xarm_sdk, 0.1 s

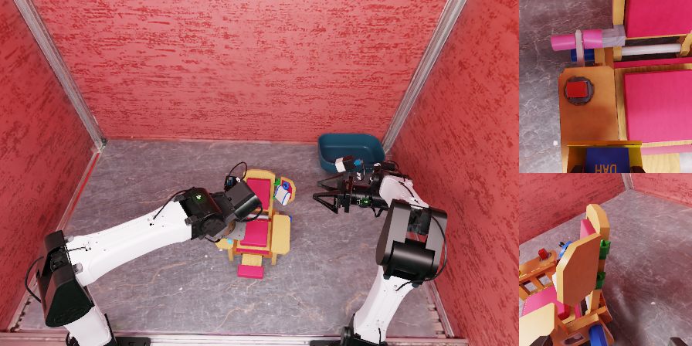R 393 -242 172, 28 94 -20, 88 -33 -34, 65. L 272 10 176, 47 -8 -88, -14 -99 1, 25. Camera -117 -55 872, 63 -1 -78, 1 -100 2
right.set_servo_cartesian([392.5, -242.0, 172.3, -120.4, -66.9, 12.0])
right.set_gripper_position(622)
left.set_servo_cartesian([271.8, 10.3, 176.0, 179.4, -28.5, -7.8])
left.set_gripper_position(239)

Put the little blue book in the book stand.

right.set_servo_cartesian([392.6, -241.9, 172.4, -120.2, -67.0, 11.8])
right.set_gripper_position(635)
left.set_gripper_position(159)
